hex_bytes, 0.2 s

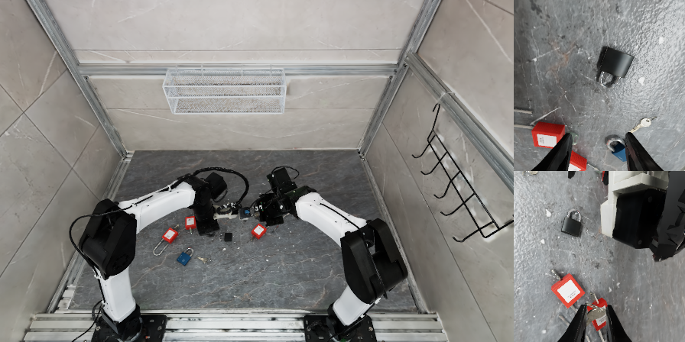R 4 755 445, -53 81 24, -20 -40 90, 16. L -168 802 417, 1 100 1, 33 0 -94, 52. Camera 880, 0 76 65, 100 0 0

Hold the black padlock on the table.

7F08927977348AF875FDD8FF8368437F581192A741
